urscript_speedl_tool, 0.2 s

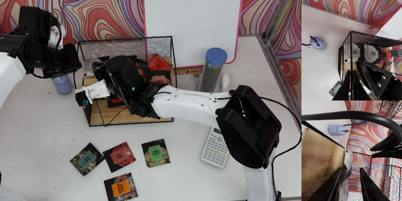R -160 592 517, -62 33 71, -22 -94 25, 41. L -216 549 505, 29 79 54, 93 -37 5, 4. Camera 790, 0 82 57, 100 1 0

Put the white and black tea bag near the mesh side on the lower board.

speedl(in_tool([-0.001, 0.001, -0.003, 0.00, 0.00, 0.00]), a=5) # right
rq_move(140) # right
speedl(in_tool([0.001, 0.000, 0.001, 0.00, 0.00, 0.00]), a=5) # left
rq_move(255) # left
